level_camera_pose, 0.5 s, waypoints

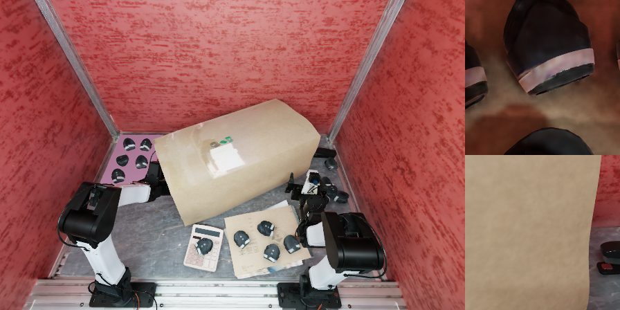R 289 736 497, 13 5 99, 99 2 -13, 91. L -159 833 504, 70 61 36, 48 -2 -88, 55. Camera 878, 1 77 64, 100 -1 0
R572684374513505599599502487091 L460708376570561536548498412055

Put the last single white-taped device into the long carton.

L468711381567566534547499411016
